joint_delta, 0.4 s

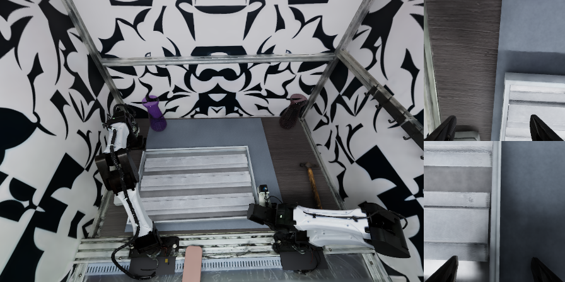R joints 70 64 26 -39 29 65, 140 -156 35, 53 3 -85, 3 -100 -1, 73. L joints 18 126 112 -66 -1 15, 443 448 92, 14 6 -99, 6 -100 -5, 74. Camera -101 72 880, 60 -2 -80, -3 -100 0

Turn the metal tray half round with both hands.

R498502495505520503501 L498536445499502525501
